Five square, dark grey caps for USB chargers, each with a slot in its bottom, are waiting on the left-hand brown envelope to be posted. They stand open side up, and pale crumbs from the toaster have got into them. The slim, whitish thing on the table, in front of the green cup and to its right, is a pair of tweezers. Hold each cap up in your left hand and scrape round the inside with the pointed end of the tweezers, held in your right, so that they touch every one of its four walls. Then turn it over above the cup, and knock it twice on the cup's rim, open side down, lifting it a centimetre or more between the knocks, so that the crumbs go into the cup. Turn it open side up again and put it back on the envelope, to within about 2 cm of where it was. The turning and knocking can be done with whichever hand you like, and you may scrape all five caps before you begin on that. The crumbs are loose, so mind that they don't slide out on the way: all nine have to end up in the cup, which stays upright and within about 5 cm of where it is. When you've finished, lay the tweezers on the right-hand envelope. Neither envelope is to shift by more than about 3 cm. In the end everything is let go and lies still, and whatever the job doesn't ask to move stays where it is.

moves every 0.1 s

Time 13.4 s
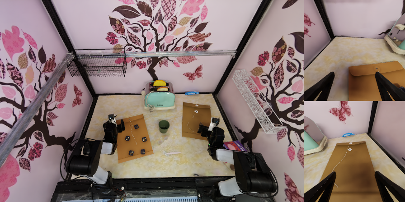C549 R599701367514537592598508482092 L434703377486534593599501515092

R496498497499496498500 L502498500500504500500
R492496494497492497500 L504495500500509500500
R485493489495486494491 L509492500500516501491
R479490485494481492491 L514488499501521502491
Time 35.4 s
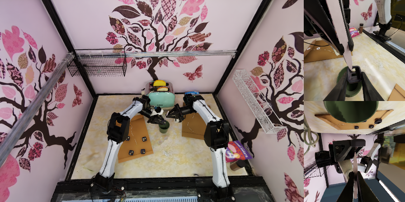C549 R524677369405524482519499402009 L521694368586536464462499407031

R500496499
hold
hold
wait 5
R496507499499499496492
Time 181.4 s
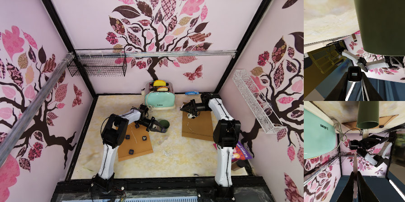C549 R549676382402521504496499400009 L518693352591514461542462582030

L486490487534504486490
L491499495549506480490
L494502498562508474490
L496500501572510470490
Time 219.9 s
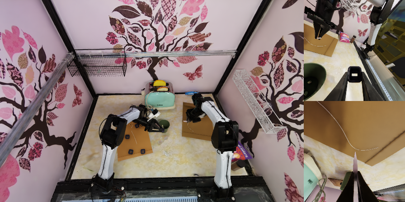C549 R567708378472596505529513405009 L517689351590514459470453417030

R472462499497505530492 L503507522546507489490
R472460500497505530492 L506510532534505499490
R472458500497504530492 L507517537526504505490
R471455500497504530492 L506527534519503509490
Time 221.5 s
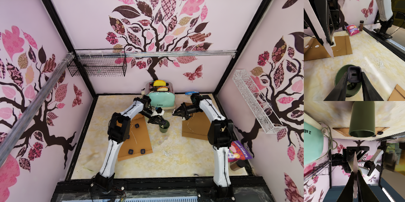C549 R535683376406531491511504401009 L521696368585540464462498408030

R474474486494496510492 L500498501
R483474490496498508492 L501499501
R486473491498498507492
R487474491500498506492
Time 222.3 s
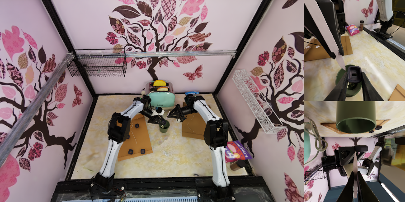C549 R527683372405528484516498401009 L521696368585540465462499408030

R489477491501498505492
R492476492501498505492
R494475493501499505492
R495475494501499505492
R495475494500499505492
R495475494500499505492
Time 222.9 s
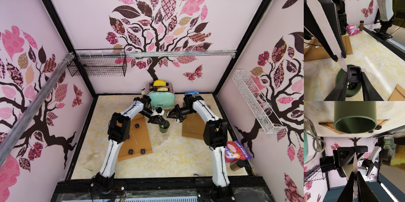C549 R526683372405527483517498402009 L521696368585540465462499408030

R495475493500499505492
R495478494501499504492
R497482495501500503492
R499484498503500502492
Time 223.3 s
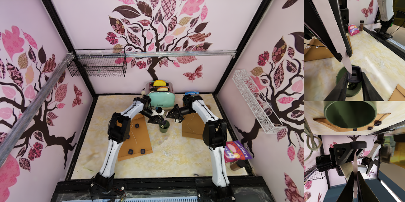C549 R524681371405524481519496402009 L521696368585540465462500408030

R501486500503501501492
R502488500503501501492
R502492500
R502498501
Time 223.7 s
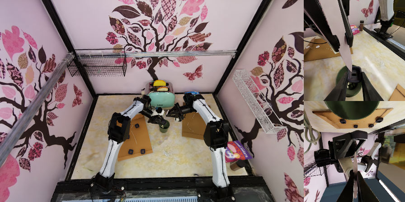C549 R524676370404523482518500402009 L521696368585540465462500408030

R501504501
R501507502
R501506501
R500504501
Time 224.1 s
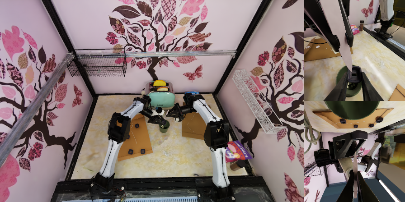C549 R524676370404523482518500402009 L521696368585540465462500408030

R500504501
R500504500
R500503500
R500503500
R500503500
R500502500
R499507499500499496492
R497511497500498493492
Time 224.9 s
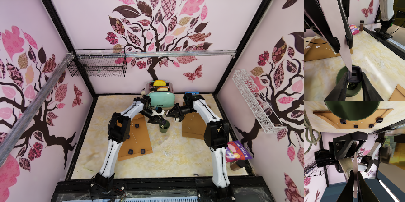C549 R524677370405524482518500402009 L521696368585540465462499408030

R496515496501498491492
R495517496501497489492
R493519495502496488492
R492521495503496487492
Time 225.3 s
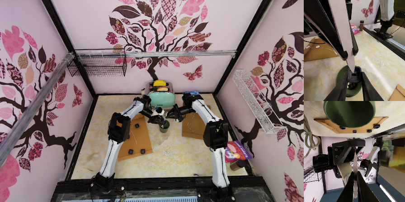C549 R523680369407532481520500402009 L521696368585540465462499408030

R494518497503497489492
R496516499502498491492
R497511503506498495492
R498508506509498498492
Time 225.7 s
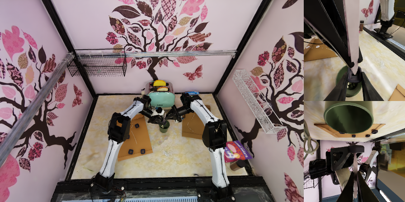C549 R522683368410538480522501403009 L521696368585540465462499408030

R496507509514496500492
R494506510518495501492
R491505505512495501492
R488504500506496500492
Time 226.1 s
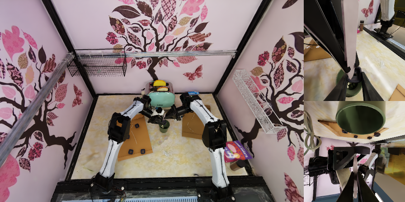C549 R521683370410539481525510404009 L521696368585540465462500408030

R490504495497498499492
R491504492491500497492
R495504490485502496492
R498504488482503495492
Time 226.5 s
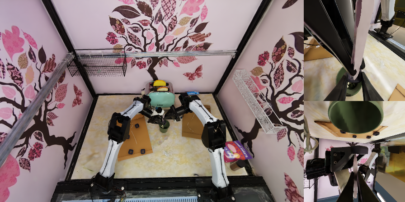C549 R520684368410539479524504403009 L521696369585540465462499407030

R500504490484503495492
R504504493486503495492
R506505494488503495492
R508505495489503495492
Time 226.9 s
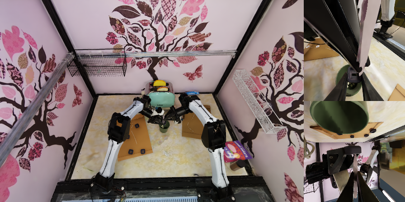C549 R520684367411539478522494403009 L521696368585540465462499407030

R507505495490502496492
R508505496492502496492
R508506497494501496492
R506506498495501497492
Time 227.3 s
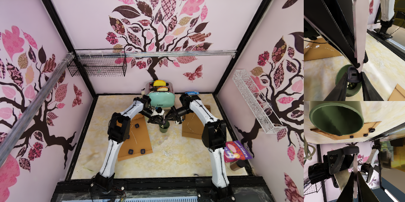C549 R521684366411539478520491403009 L521696368585540465462499408030

R505506498496500497492
R503506498496500497492
R503505498496500497492
R502506498497500497492
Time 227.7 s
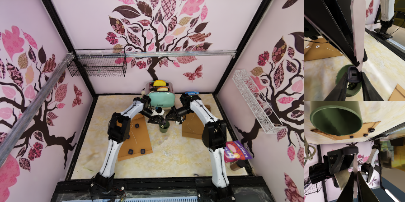C549 R522683366411539478520490403009 L521696368585540465462499408030

R502506498497500497492
R502506498497500497492
R502505498497500498492
R501505498497500498492
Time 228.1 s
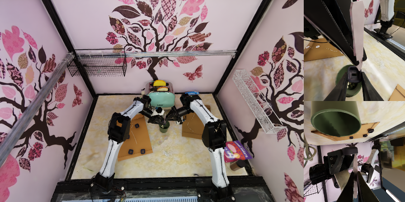C549 R522684366411540477520488403009 L521696368585540465462499408030

R500505499
R500504499
R500503500
R501502500
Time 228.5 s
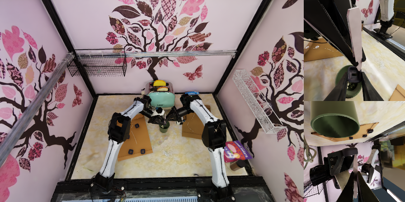C549 R523684366412541477519487403009 L522696368585540464461499408030

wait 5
R503502500
R506501501498501499492
R507501504503501500492
R508501508507500501492
R506501511513499503492
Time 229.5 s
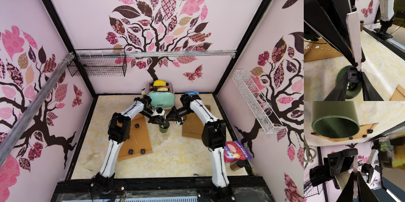C549 R523685366412541477520488403009 L522696368585540464461500408030

R505500515519498504492
R501500516521497505492 L498499499
R497498516522496506492 L498499499
R494496514521496506492 L498499499
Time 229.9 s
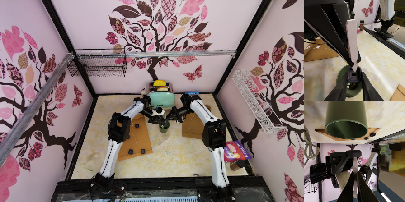C549 R524686368412542478522497403009 L522696369585540465462500408030

R492496511518496505492 L500499498
R490495508514497505492 L501499497
R489495506511497505492 L502499497
R490495505510497504492 L502498498
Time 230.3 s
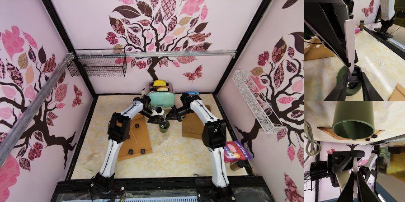C549 R523686369411542480524504403009 L521696369585540465462499407030

R491494505510497504492 L501498498
R492494506509498504492 L501498499
R493494506508499504492 L501498500
R493494506508499504492 L501498500
R493494506508499504492
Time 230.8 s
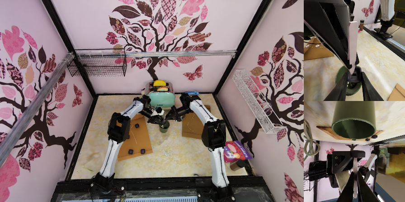C549 R522686369412542480525505403009 L521696368585540465462498407030

R494494505508499504492
R495494505506499504492
R497494504505499503492 L502498499
R498494503504499502492 L503498498
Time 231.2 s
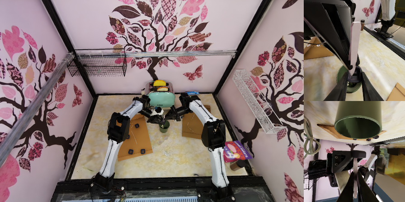C549 R521686370411541480525509404009 L520696369585540466463499407030

R498494503504499502492 L503498498
R498494503504499502492 L503498498
R498494503504499502492 L503499498
R498494502503500502492 L502499498
R498495502503500502492 L502499497
